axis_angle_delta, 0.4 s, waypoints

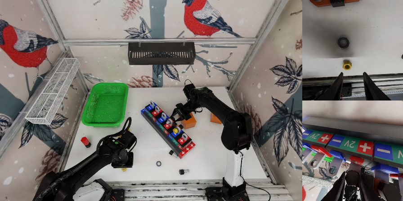R 366 -65 140, -12 64 -76, -80 -52 -31, 26. L 143 203 59, 4 -5 -100, 0 -100 5, 42. Camera -111 72 887, 64 -1 -77, -2 -100 0

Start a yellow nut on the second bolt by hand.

right position: -0.2 0.4 -0.2; rotation: 0.48 -0.49 0.72 1.0; gripper: 0.0
left position: -1.2 1.4 -0.2; rotation: 0.67 0.57 0.47 4.6
